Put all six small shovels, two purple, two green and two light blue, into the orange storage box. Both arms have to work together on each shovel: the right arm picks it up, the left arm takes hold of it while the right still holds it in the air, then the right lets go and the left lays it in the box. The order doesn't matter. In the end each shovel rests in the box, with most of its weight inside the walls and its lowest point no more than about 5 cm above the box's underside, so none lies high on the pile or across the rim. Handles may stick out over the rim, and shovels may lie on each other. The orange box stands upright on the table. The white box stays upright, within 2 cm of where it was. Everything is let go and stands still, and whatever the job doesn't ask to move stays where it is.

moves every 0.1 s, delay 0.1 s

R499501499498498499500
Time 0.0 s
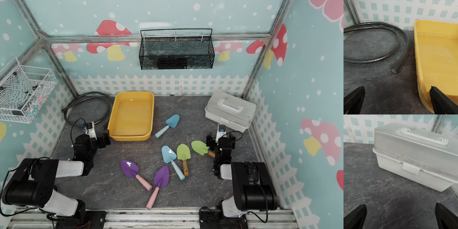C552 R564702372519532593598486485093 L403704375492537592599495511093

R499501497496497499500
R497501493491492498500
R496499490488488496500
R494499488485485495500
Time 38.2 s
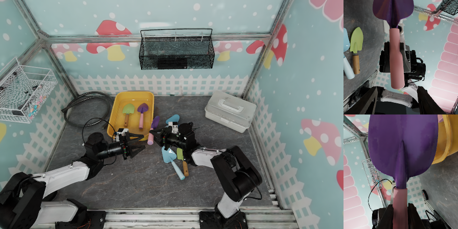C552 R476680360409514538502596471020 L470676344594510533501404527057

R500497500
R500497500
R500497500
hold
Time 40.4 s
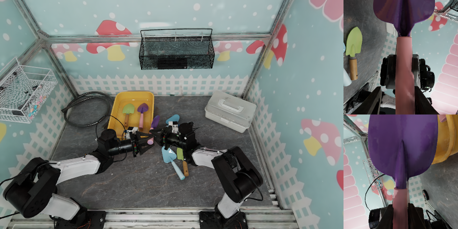C552 R476679359409514539502596471020 L480680348594513532503405530044

L502492506502498499500
L501492505502498499460
L501492505502499499460
R500497500 L500499502500499500476
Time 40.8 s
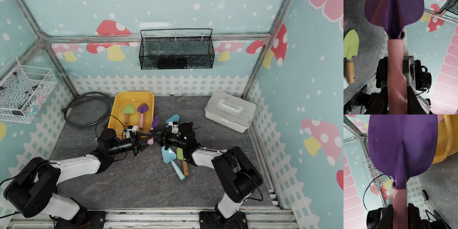C552 R477679360409514539503596471020 L480678350593512534502404529024

L500499501500500500476
L500499501500500500477
L500499500
hold
L499499500
R501499500501500501536
R501499500501500501536
R504500498500500501529 L496499499
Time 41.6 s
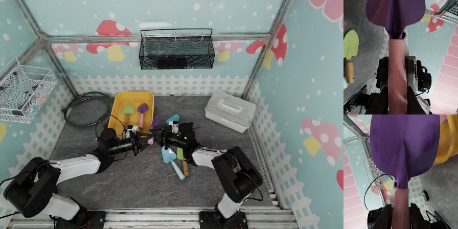C552 R476677360409511539501596474054 L480678350593513533502405530024

R507505496 L494497499
R516508491497499497500 L488499501503500504490
R525509487497499495500 L482500504504501508490
R528514484497498489500 L479504512505502514490
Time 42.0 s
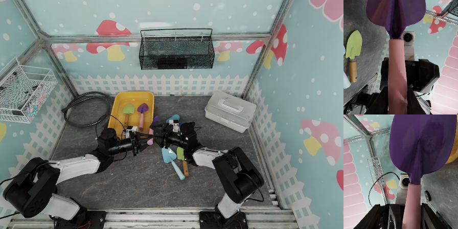C552 R480676359409510540499597474056 L478680350593516534505405531024

R526519482498496483500 L480507518506503519490
R522531480497494476479 L482511520507505523490
R521541478495492471479 L482517519506506526490
R521544478495492468489 L482524518504506527490
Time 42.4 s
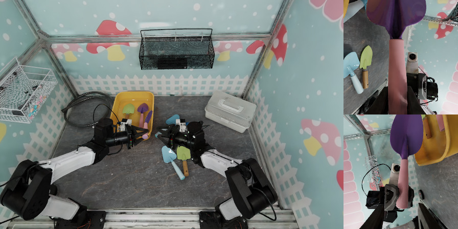C552 R486676356410521539514597478036 L472678359588530537523405523024

R522541478496492467500 L481531518502506529490
R524540476496492467500 L479533518502505529490
R526541475496492467500 L477531519502504530490
R528541475496492466500 L475529520503503530490
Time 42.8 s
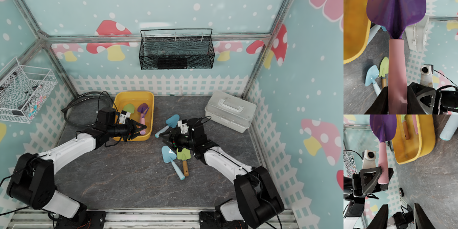C552 R490682352417544534540590482036 L467684367579551534548414519024

R529540474496493466500 L475528521503503530490
R530537474496493466500 L474527522503503529490
R530535472496492466500 L473527523503503530490
R530534472496492466500 L472527523503503530490
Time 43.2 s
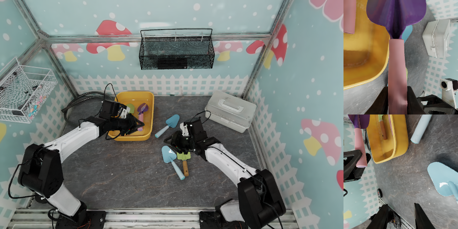C552 R497689349431565532564575485036 L462689375564569535569429513024

R529533470496491466500 L472525524504503530490
R531532470496492466500 L471525524504502530490
R532531470497492466500 L471524524504502530490
R533530471497492466500 L471523524503502530490
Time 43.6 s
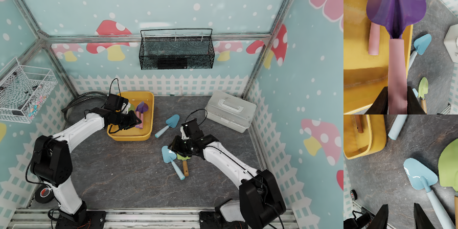C552 R502695345450581530583555491036 L456694384544581538586450508024

R534528472497492466500 L472522525503502530490
R534525474497493467500 L473521524503502529490
R533523476496494469500 L475520521503502526490
R530522478496495473500 L479517515502502522490
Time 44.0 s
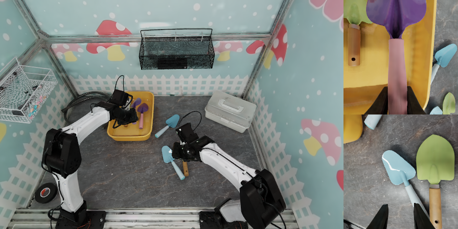C552 R507700340469591529594533497036 L449699393523588541596473505024

R528520479495495476500 L482514512501502519490
R526519480494496478500 L485511511501501517490
R525519480494496480500 L487509510501501515490
R523518480493496481500 L489509508501501513490
